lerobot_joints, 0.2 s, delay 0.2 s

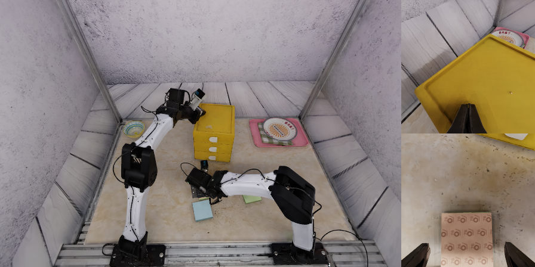R joints 62 112 74 -32 22 48, 262 41 48, 49 9 -87, 17 -99 -1, 85. L joints -17 127 119 -27 32 22, 560 47 236, 52 -71 -48, -81 -59 -2, 0. Camera -143 59 872, 66 0 -75, -1 -100 -1
{"right_j1.pos": 61.8, "right_j2.pos": 112.1, "right_j3.pos": 74.2, "right_j4.pos": -32.2, "right_j5.pos": 22.4, "right_j6.pos": 47.7, "right_grip.pos": 99, "left_j1.pos": -16.8, "left_j2.pos": 127.0, "left_j3.pos": 118.8, "left_j4.pos": -27.0, "left_j5.pos": 32.3, "left_j6.pos": 21.7, "left_grip.pos": 0}

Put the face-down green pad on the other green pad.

{"right_j1.pos": 61.8, "right_j2.pos": 116.8, "right_j3.pos": 74.1, "right_j4.pos": -29.3, "right_j5.pos": 22.3, "right_j6.pos": 47.0, "right_grip.pos": 100, "left_j1.pos": -16.8, "left_j2.pos": 127.7, "left_j3.pos": 118.6, "left_j4.pos": -28.2, "left_j5.pos": 32.4, "left_j6.pos": 21.7, "left_grip.pos": 0}
